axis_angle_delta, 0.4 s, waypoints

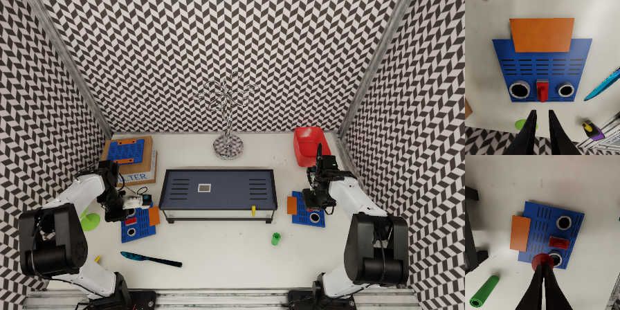R 303 -321 82, 21 3 -98, 5 -100 -2, 5. L 267 358 67, 0 3 -100, -96 -28 0, 16. Camera -119 -37 889, 63 0 -78, 0 -100 -1

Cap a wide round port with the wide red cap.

right position: -4.0 -2.2 -2.0; rotation: -0.03 -0.16 -0.99 12.2; gripper: 0.0
left position: 0.0 0.0 0.0; rotation: 0.58 -0.81 -0.10 0.1; gripper: 1.5
